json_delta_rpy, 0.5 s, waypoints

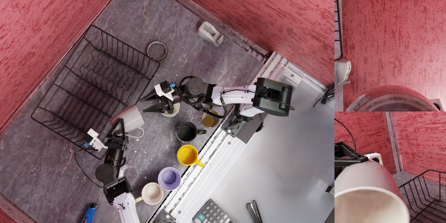R 311 -69 253, 57 82 10, 82 -54 -18, 37. L 336 31 254, 42 -91 -1, -1 -2 100, 75. Camera 138 38 1352, 9 -12 -99, -80 -60 0

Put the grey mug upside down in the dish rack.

{"right": {"position": {"x": -10.9, "y": -36.1, "z": -36.6}, "rotation": {"roll": -25.5, "pitch": 13.3, "yaw": -4.3}, "grip": 0.40}, "left": {"position": {"x": 104.6, "y": -17.4, "z": -34.4}, "rotation": {"roll": 33.4, "pitch": -18.1, "yaw": -5.5}, "grip": 0.36}}
